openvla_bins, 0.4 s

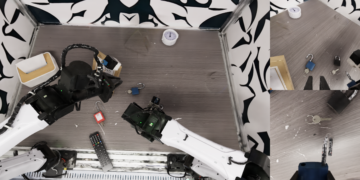R 34 145 682, -8 15 99, 90 43 1, 38. L -63 -33 578, 67 -24 70, 64 67 -37, 13. Camera 777, 1 -34 -94

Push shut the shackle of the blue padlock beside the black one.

129 114 126 144 103 108 0 130 128 128 127 128 129 31
